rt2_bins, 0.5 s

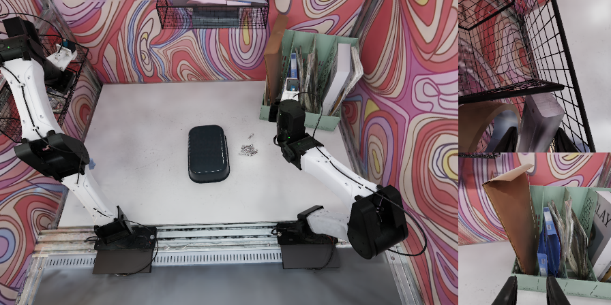R 376 -237 275, 97 -14 -18, -15 -99 1, 28. L 411 468 323, 47 23 -85, -25 -89 -37, 38. Camera -187 -44 882, 51 -1 -86, -3 -100 -1

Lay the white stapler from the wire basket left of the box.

0 128 128 128 128 128 128 177 128 128 127 138 127 130 171
